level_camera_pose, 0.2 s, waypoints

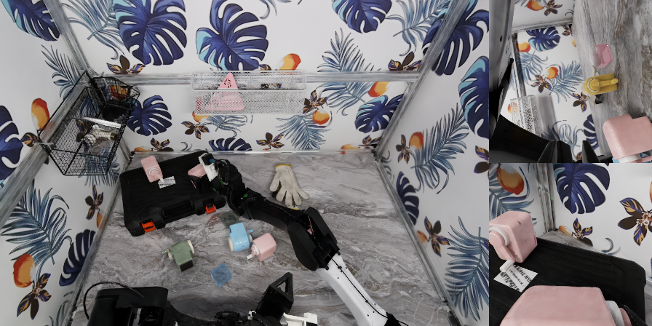R -164 730 623, -72 16 67, 68 2 73, 77. L 112 719 237, 53 17 83, -20 98 -7, 20. Camera 872, 0 74 67, 100 0 0
R459683406428516567568502573077 L528680309553517583480598493020

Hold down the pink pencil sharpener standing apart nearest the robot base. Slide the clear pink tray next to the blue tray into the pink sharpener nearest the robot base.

R458682407428509569569500572035 L528680309552517584480598493020
